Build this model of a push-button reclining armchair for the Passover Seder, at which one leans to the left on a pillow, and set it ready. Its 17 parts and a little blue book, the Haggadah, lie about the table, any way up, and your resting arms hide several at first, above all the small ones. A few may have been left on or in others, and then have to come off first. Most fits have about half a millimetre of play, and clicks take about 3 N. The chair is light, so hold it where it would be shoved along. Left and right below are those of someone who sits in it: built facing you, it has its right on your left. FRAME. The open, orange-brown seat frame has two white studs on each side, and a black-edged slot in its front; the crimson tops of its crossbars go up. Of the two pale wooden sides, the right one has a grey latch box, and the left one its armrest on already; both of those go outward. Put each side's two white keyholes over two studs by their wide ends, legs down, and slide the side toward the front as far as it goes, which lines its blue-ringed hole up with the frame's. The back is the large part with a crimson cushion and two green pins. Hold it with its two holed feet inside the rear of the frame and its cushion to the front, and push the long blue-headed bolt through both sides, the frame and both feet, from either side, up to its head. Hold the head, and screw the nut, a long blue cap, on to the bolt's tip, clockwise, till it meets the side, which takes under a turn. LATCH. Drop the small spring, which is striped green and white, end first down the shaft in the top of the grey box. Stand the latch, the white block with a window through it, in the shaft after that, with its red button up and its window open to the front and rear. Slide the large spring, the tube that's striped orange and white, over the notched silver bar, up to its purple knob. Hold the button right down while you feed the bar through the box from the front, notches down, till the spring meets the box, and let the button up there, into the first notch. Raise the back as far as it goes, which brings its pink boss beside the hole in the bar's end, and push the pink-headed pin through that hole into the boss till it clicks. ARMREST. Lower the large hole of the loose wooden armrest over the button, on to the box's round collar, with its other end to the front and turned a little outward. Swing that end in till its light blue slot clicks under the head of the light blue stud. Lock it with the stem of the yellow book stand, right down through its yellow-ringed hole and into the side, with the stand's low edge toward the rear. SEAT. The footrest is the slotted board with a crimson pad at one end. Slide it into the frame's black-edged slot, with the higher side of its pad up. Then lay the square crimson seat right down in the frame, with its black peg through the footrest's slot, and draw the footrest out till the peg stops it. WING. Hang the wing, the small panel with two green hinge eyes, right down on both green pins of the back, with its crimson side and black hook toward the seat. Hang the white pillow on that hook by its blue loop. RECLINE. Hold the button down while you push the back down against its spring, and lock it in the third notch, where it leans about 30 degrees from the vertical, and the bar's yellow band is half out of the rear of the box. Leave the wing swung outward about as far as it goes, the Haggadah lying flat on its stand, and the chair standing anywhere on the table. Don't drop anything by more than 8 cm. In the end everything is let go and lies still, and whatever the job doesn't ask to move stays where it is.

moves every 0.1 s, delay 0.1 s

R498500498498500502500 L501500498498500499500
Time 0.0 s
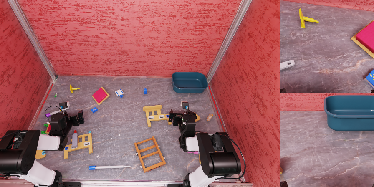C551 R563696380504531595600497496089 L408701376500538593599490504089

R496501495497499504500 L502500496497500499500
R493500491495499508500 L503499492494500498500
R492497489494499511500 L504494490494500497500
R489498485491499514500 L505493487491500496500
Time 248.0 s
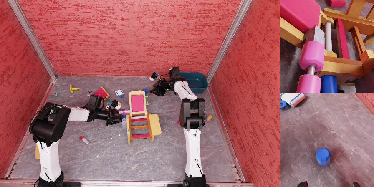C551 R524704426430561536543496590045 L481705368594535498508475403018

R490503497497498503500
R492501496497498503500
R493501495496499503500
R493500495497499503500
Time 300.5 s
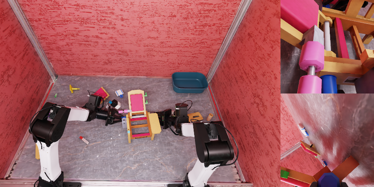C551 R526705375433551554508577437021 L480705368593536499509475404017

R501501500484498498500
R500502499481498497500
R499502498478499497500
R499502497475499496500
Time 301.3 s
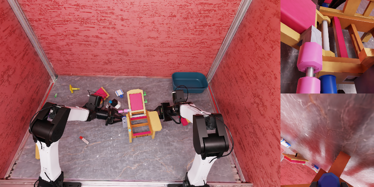C551 R525704377436571529516549415021 L480705369593536499510473404018

R500503488468503497500 L501500498503502500500
R500503487467504497500 L501500498503502500500
R501504486467504497500 L501500498503502500500
R501504486474504498500 L501500498503502500500
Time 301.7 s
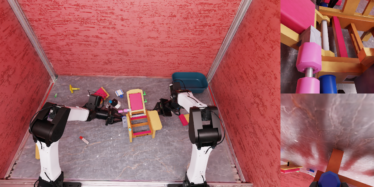C551 R525704378440580507518522404022 L480705369593536500510472405018

R501504486482504500500 L501500498503502500500
R501504486488504501500 L501500498503502500500
R500504490492503501500
R500504492493503501500
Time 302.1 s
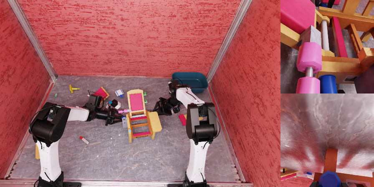C551 R525704376442581498518510402021 L480705368593536499509475404018

R500504493494503502500
R499504494495502502500
R499504494495502502500
R499504495496502502500
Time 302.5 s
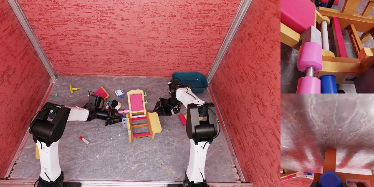C551 R525704376442581497517508402021 L481705368593536499508477403018

R499503495496502501500
R499504495496501501500
R499504495497500500500
R499503495
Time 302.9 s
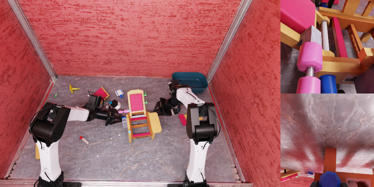C551 R525704376440580497515507401021 L481705368593536499508476403018

R499503495
R499503495
R499503495
R500503495492500499500
R500503495486500498500
R499503495481500496500
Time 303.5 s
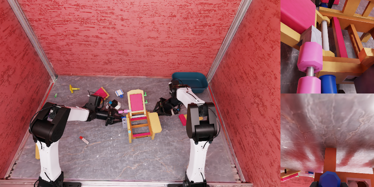C551 R525704376440580495514504401021 L481705368593536499508476403018

R500503494479499495500
R500503493478499495500
R500503492479499494500
R500502492485499496500
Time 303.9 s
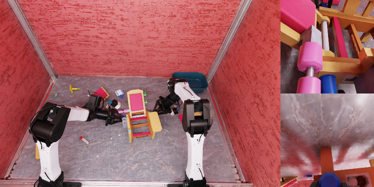C551 R525704376441578479514484402021 L481705368594535499509473404018

R500502492491499497500
R500502492494499497500
R500502493495499497500
R500502493495499497500
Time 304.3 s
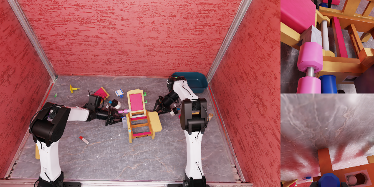C551 R525704376442577474514478404021 L481705368594535499509473404018

R500502493496499497500
R500502493496499497500
R500502493496499497500
R500502493497499498500
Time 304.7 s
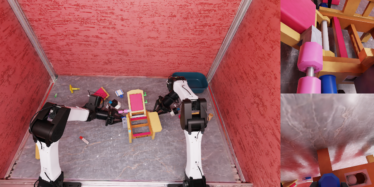C551 R525704376442577473514477404021 L481705368594535499509473404018

R500502494497499498500
R500502494497499498500
R500502495497499498500
R500502495498499498500
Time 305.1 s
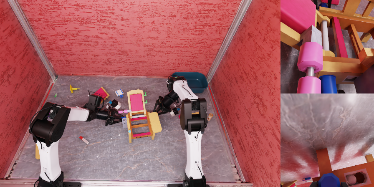C551 R525704376442577472514476404021 L481705368593536499508474404018

R500502495
R499501496
R499501496
R499501496
R499501496
R499501496
R499501496
R499501496
R500501497 L500500500500500500518
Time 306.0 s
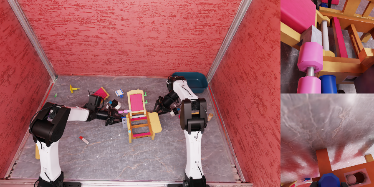C551 R525704376443577472514475404021 L481705368593536498508474404018

R501501499499500500500 L500500500500500500518
R501501500 L499500502500499500512
R502501501501501501500 L494498508
R502501501501501500518 L494498508
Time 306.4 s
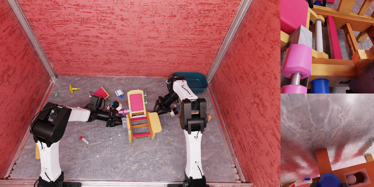C551 R525704376443577471514475404021 L482705366593536496506474404035

R502501501501500500518 L494498508
R502500503503499501512 L494498508501497500500
R502491510508499503500 L496498507
R502485513511499503500 L496498507
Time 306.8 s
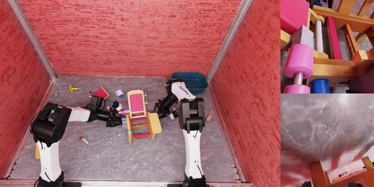C551 R525708372444575465512466407038 L482705366593536495506473404035

R502484513511499503500 L496498507
R501485511510498503500 L497499506
R500485510509498503500 L498499505
R500487508507499503500 L500499504
